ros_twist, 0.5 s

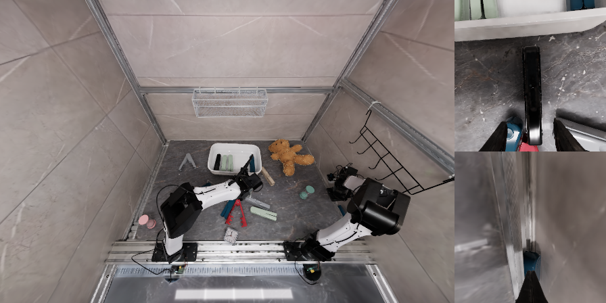R 245 -578 31, -2 -45 -89, -4 -89 45, 0. L 283 -11 76, 46 -3 -89, -13 -99 -4, 46. Camera -47 65 801, 64 0 -76, -1 -100 0

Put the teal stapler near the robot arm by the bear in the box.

right_twist: {linear: {x: 0.005, y: -0.008, z: -0.012}, angular: {x: 0.00, y: 0.01, z: 0.01}}
right_gripper: {position: 0.000}
left_twist: {linear: {x: -0.012, y: -0.003, z: -0.011}, angular: {x: 0.01, y: -0.01, z: 0.00}}
left_gripper: {position: 0.047}
